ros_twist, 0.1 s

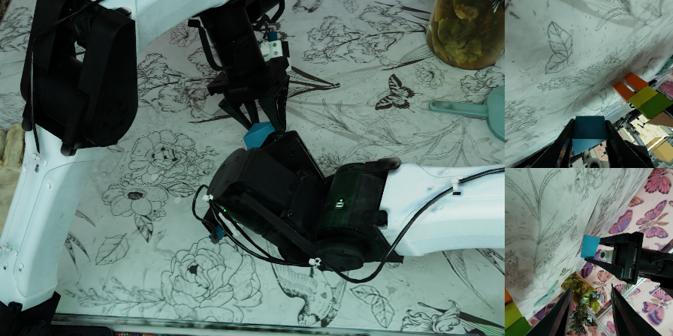R 230 -8 146, 86 9 -50, 38 55 75, 50. L 312 15 93, -42 -37 -83, -20 -86 48, 42. Camera -133 16 689, 53 3 -85, 5 -100 0

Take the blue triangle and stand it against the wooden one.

right_twist: {linear: {x: 0.000, y: 0.000, z: 0.000}, angular: {x: -0.01, y: -0.03, z: 0.01}}
right_gripper: {position: 0.050}
left_twist: {linear: {x: -0.031, y: -0.023, z: 0.026}, angular: {x: -0.06, y: 0.15, z: 0.43}}
left_gripper: {position: 0.029}
